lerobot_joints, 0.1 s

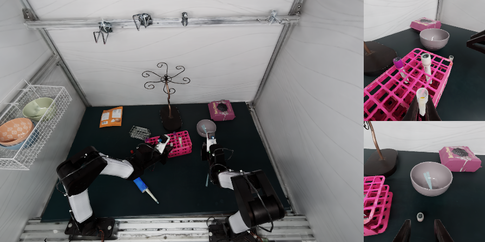R joints 16 88 26 39 7 3, 390 -210 94, 91 15 -39, 17 -99 1, 33. L joints -41 109 43 47 0 1, 367 -14 84, 71 -62 -33, -66 -75 0, 11. Camera -112 -110 876, 64 5 -77, 6 -100 -1
{"right_j1.pos": 16.2, "right_j2.pos": 88.2, "right_j3.pos": 25.7, "right_j4.pos": 39.3, "right_j5.pos": 6.5, "right_j6.pos": 2.7, "right_grip.pos": 36, "left_j1.pos": -40.9, "left_j2.pos": 108.9, "left_j3.pos": 42.7, "left_j4.pos": 46.6, "left_j5.pos": 0.3, "left_j6.pos": 0.8, "left_grip.pos": 12}

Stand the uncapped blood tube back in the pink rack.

{"right_j1.pos": 17.1, "right_j2.pos": 85.1, "right_j3.pos": 26.0, "right_j4.pos": 37.8, "right_j5.pos": 6.7, "right_j6.pos": 3.1, "right_grip.pos": 37, "left_j1.pos": -40.7, "left_j2.pos": 109.7, "left_j3.pos": 42.5, "left_j4.pos": 48.9, "left_j5.pos": 0.3, "left_j6.pos": 1.2, "left_grip.pos": 0}
